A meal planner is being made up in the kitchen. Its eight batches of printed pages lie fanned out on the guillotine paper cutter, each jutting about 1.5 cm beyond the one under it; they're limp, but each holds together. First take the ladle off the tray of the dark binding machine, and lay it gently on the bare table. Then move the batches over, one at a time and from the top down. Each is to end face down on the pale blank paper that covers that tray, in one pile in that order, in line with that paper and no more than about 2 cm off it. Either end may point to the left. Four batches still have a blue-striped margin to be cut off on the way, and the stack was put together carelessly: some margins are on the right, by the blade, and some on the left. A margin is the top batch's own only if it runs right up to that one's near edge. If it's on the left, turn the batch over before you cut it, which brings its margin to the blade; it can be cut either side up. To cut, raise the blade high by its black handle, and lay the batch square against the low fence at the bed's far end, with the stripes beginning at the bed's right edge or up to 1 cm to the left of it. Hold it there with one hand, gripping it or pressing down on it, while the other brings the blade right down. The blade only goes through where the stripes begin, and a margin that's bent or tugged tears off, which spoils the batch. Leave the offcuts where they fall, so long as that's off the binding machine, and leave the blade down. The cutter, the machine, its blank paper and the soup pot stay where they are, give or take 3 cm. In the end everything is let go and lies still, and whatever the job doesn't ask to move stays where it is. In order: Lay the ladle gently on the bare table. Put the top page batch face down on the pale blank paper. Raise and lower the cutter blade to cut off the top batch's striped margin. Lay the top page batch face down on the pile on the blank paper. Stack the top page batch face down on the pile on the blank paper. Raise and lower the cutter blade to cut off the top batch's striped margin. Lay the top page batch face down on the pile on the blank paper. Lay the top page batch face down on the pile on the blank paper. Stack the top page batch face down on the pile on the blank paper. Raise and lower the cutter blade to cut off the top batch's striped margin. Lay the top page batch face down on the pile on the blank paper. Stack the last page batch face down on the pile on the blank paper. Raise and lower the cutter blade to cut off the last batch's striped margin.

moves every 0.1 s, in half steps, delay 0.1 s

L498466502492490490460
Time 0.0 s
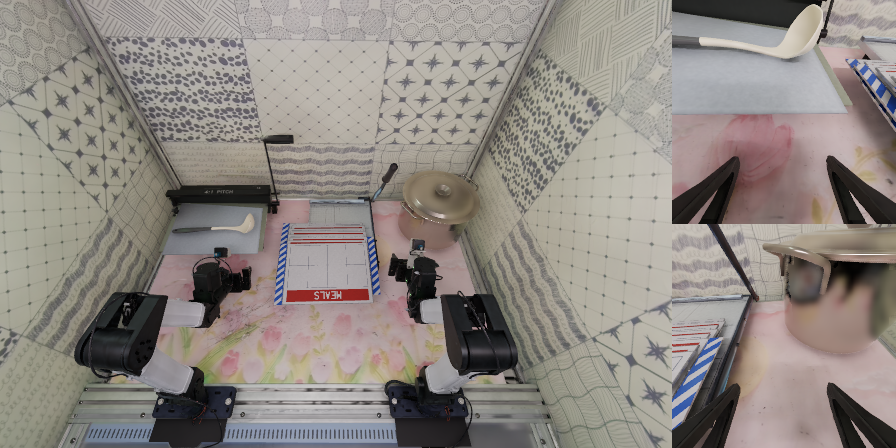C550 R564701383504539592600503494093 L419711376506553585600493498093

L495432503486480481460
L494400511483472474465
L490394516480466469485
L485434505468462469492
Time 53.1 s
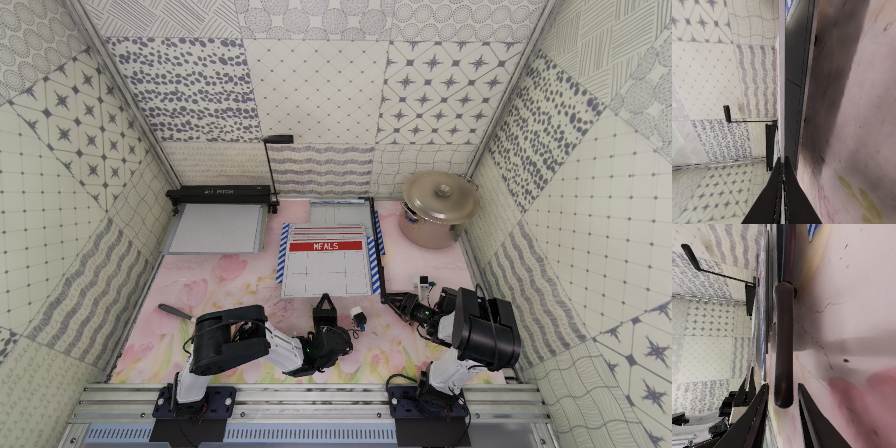C550 R543710350422527556531595498032 L496701347500513599502599487002

L501410513514500501498
L500390518518500500498
L499416514515500499498
L500450508510500500498
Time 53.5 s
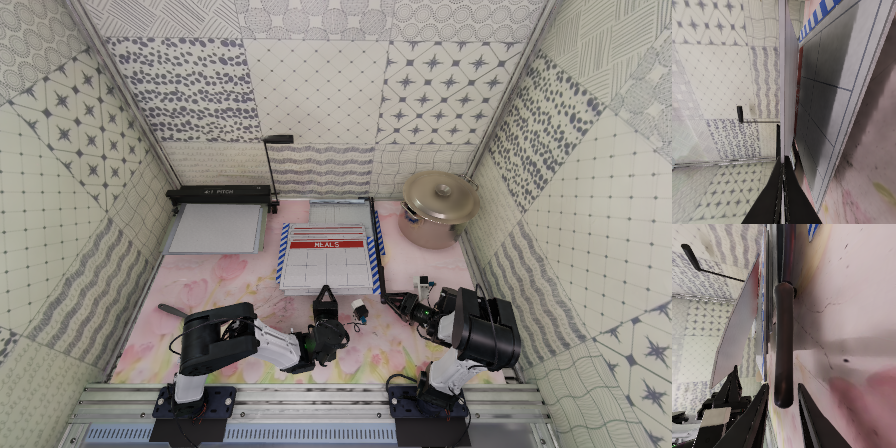C550 R543710350422527556531595498032 L496687350500506600503600494002

L502480500
L504492499
L504496499
L504498499
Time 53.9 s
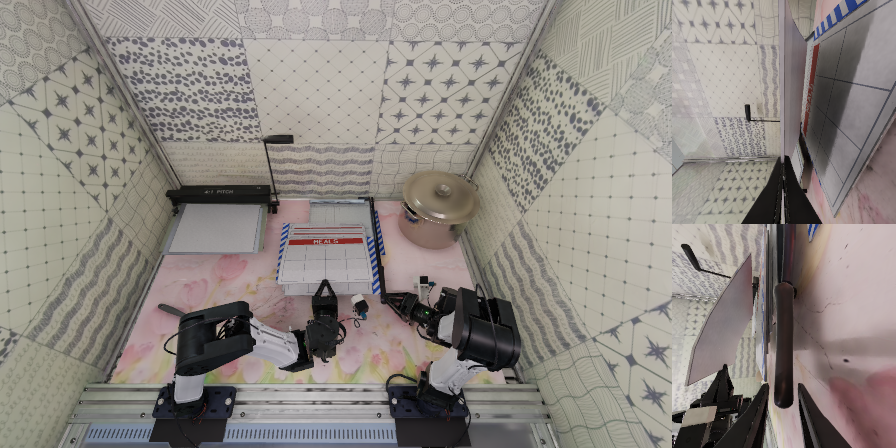C550 R543710350422527556531595498032 L496685350499504600502600496002

L504500499
L504502499
L504504499
L504506499
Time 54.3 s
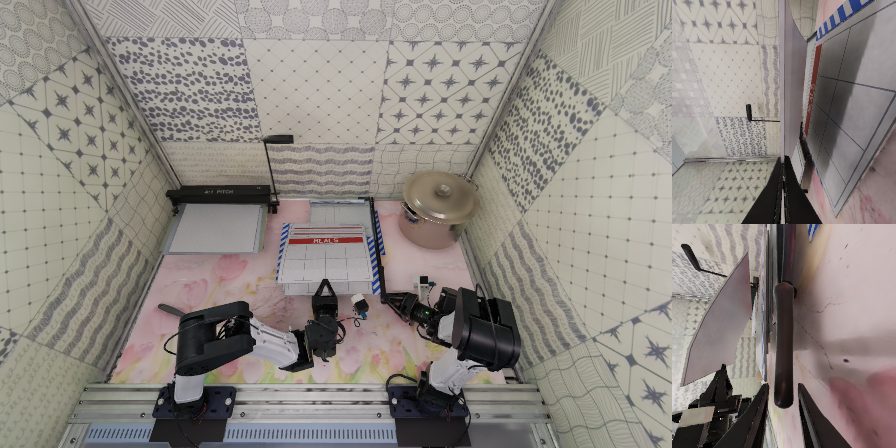C550 R543710350422527556531595498032 L496684350499503600503600497002

L502506498
L502506500
L502506500
L502506500
L502506500
L500506500
L500504500
hold
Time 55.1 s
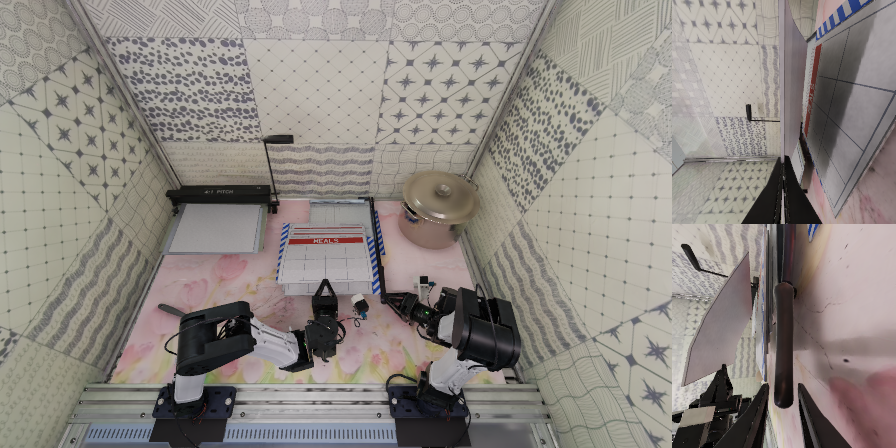C550 R543710350422527556531595498032 L496684350499504600502600496002

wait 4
L495492525499500484498
L489480551499498467498
L479470569500498453498
L474458574502500443498
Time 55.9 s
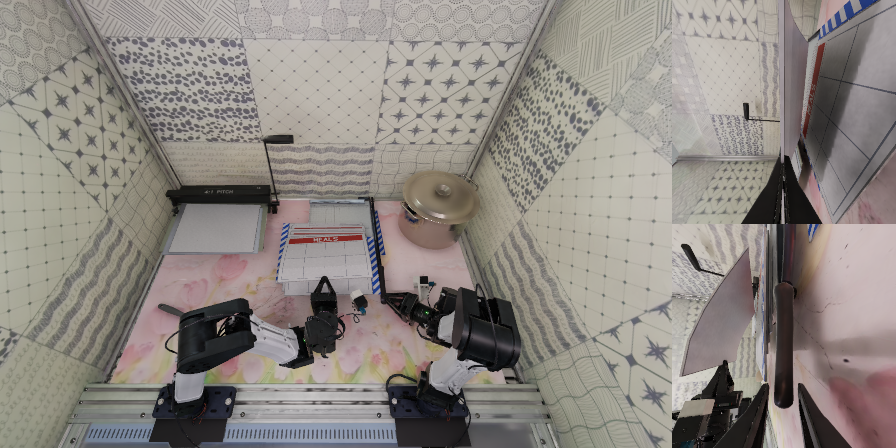C550 R543710350422527556531595498032 L494684356497505600511599496002

L472450564503502437498
L472440557504504433498
L467438550504504431498
L463438548504504431498
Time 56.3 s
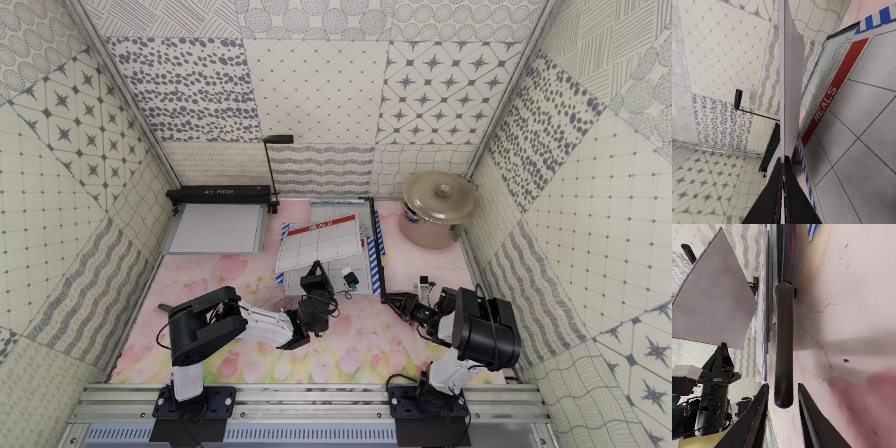C550 R543710350422527556531595498032 L488680367496505600538592497002

L459442538504502433498
L457446532503502435498
L448448522503504435498
L441450516503504437498
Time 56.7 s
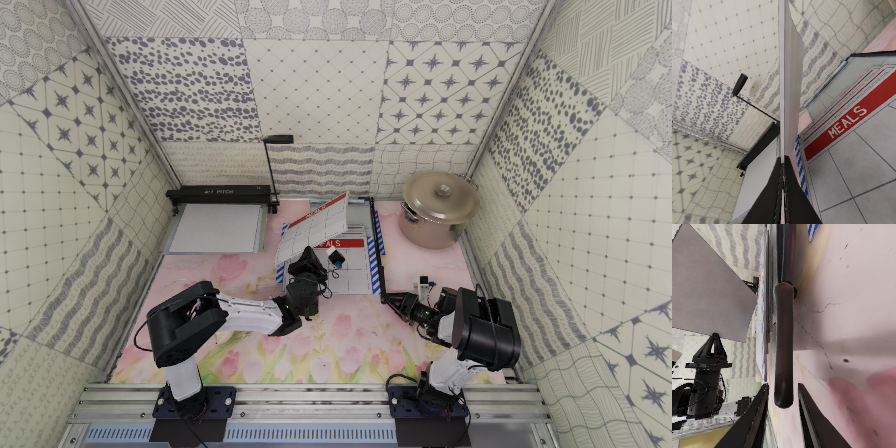C550 R543710350422527556531595498032 L481672374496505600565576499002

L430452510503502439498
L425450507503502439498
L446464503501504455498
L443466500501504457498
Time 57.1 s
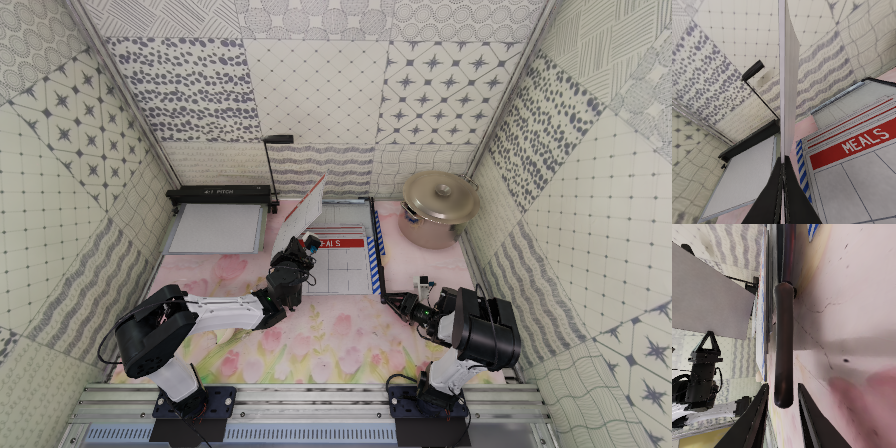C550 R543710350422527556531595498032 L469665376495504600584555502002

L441470500501504457498
L443476498500504463498
L434470501500504459498
L433470500501504457498
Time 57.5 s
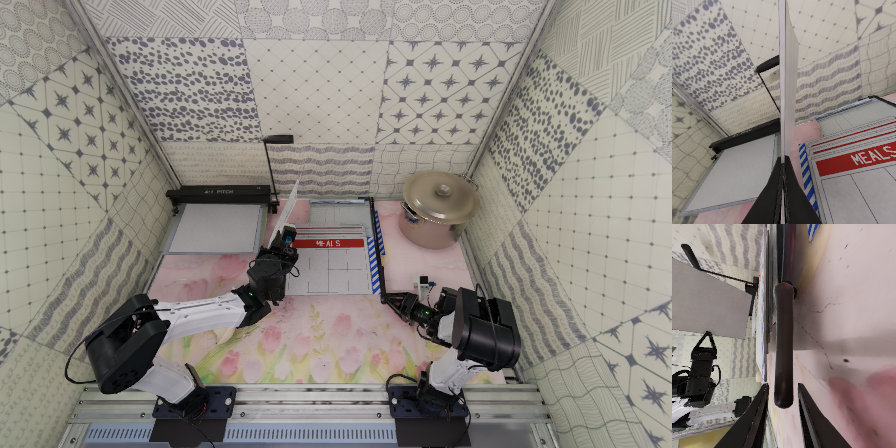C550 R543710350422527556531595498032 L460660378495504600593538503002

L441480498500504463498
L437480497500504459498
L435486499501506455498
L443492498500506463498
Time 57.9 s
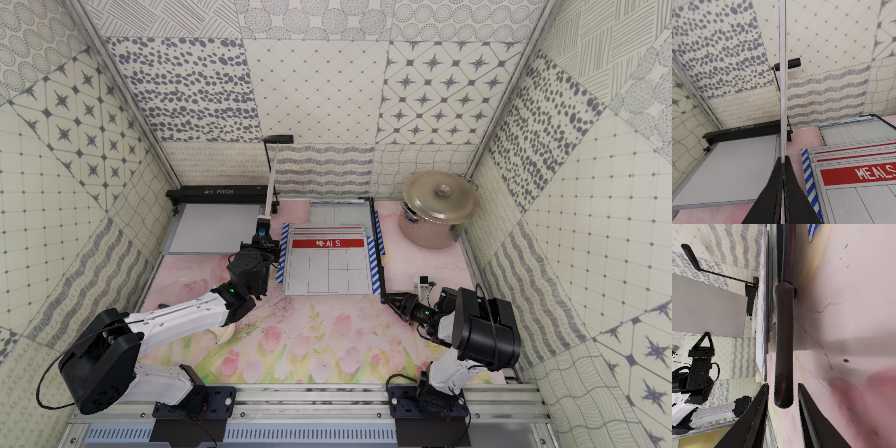C550 R543710350422527556531595498032 L449657379494505600598518505002

L441494500500506459498
L440498502502506453498
L426504503500506449498
L418504503501504445498
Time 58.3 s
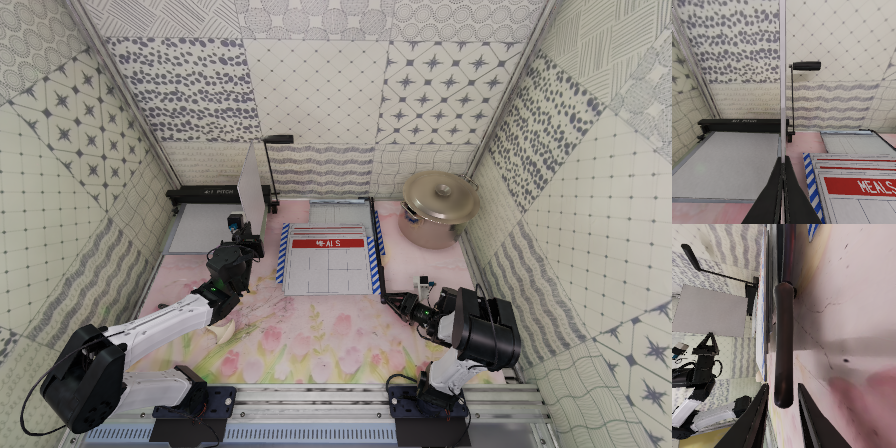C550 R543710350422527556531595498032 L436656381492506600600497508002

L447500499503508456498
L451502500503510456498
L446504503503510456498
L453504500504508462498
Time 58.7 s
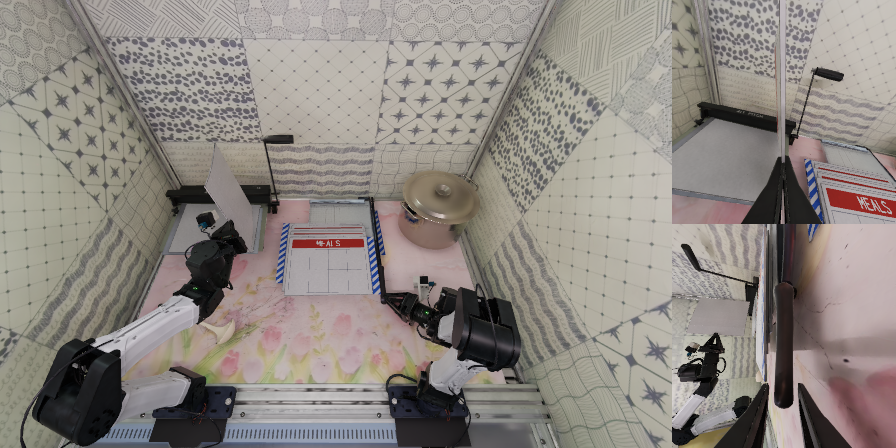C550 R543710350422527556531595498032 L424658383493508599596475509002

L447502501505506458498
L447502501506508452498
L461498500506508462498
L463502500507506458498
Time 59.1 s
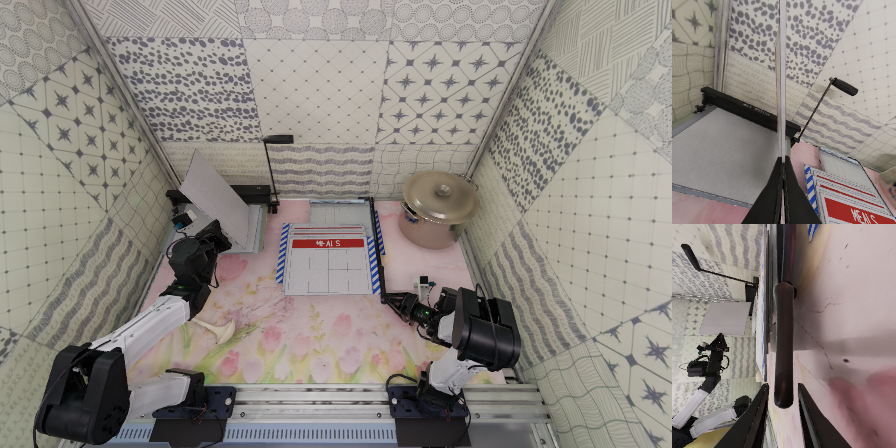C550 R543710350422527556531595498032 L411659385491509599588455512002

L469506504506508454498
L466510507507506448498
L465512509506502444498
L480508510508504442498
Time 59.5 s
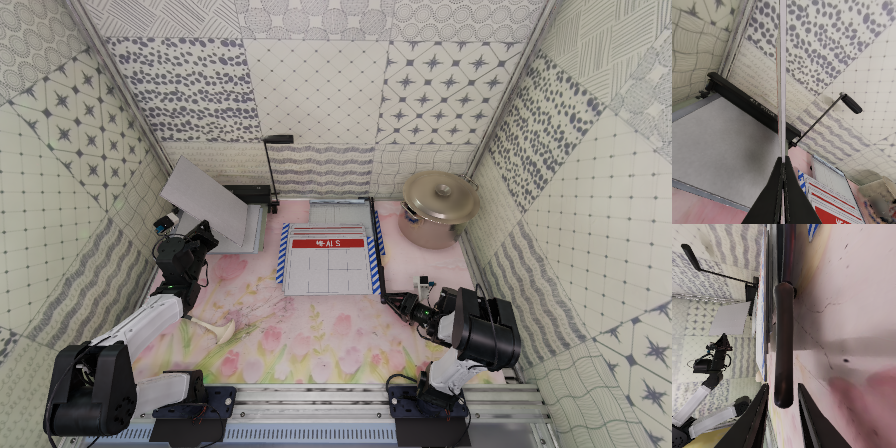C550 R543710350422527556531595498032 L405662387492511599575436513002

L484506509510502441498
L486506509512500441498
L486506509512500441498
L486508507512498441498
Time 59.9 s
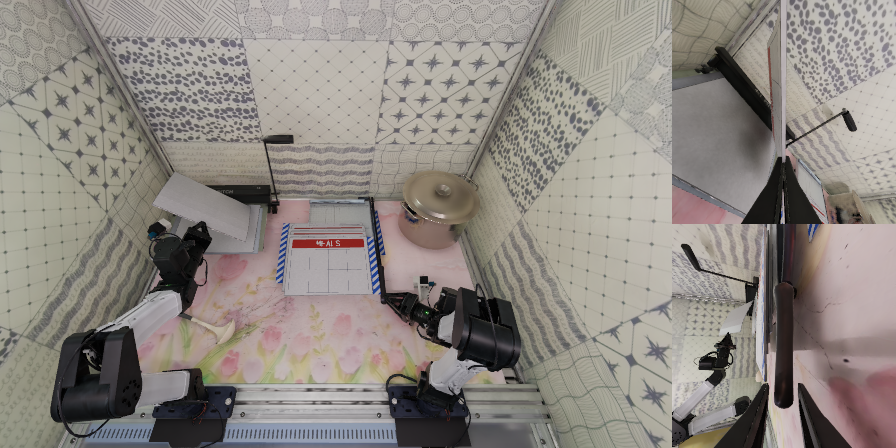C550 R543710350422527556531595498032 L402666389494513599553417514002

L485512505510498441498
L487518505510498441498
L487524505510498441498
L487540505510496443498
